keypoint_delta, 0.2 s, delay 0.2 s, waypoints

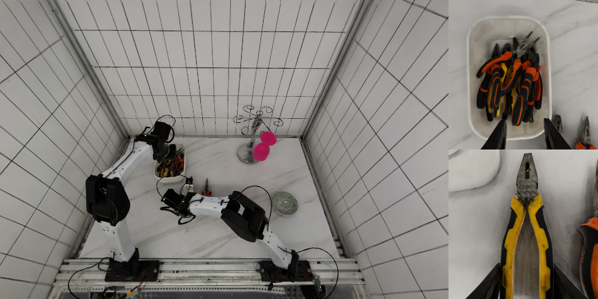R -174 874 407, -11 82 57, 99 14 0, 53. L -267 735 579, 1 90 44, 100 -5 8, 38. Camera 899, 0 76 65, 100 0 0

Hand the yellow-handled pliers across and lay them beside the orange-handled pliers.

R501503499545506501464493501 L495507501493507492484501491
